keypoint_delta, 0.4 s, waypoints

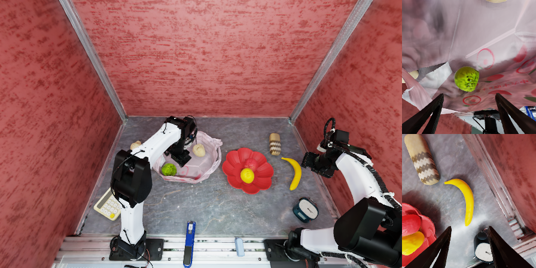R 496 654 341, 16 95 28, 86 0 -51, 59. L -120 681 396, -21 98 -1, 78 16 -60, 89. Camera 798, 1 77 63, 100 -1 0

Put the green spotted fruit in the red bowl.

R500500500496500502504500497 L500512500491500487487495495
